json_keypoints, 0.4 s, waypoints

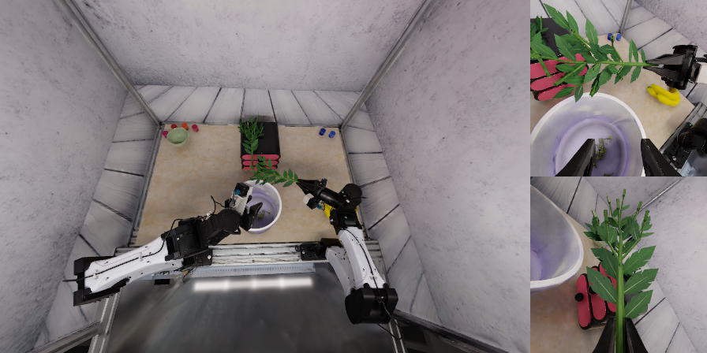R 257 -175 256, 54 84 -7, 54 -28 79, 7. L 167 12 308, 61 -64 -47, -60 -76 26, 40. Camera 3 18 900, 40 -8 -91, -5 -100 6
{"right": {"points": [192.7, -276.2, 263.9, 249.8, -171.4, 245.2, 264.6, -179.2, 266.8]}, "left": {"points": [94.3, 88.8, 364.4, 149.0, -11.0, 315.9, 185.1, 34.5, 300.2]}}

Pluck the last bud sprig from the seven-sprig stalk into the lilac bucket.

{"right": {"points": [207.5, -247.7, 260.6, 287.4, -158.7, 246.7, 298.5, -168.7, 260.0]}, "left": {"points": [80.9, 162.3, 374.3, 133.7, 64.1, 320.6, 170.4, 110.6, 306.3]}}
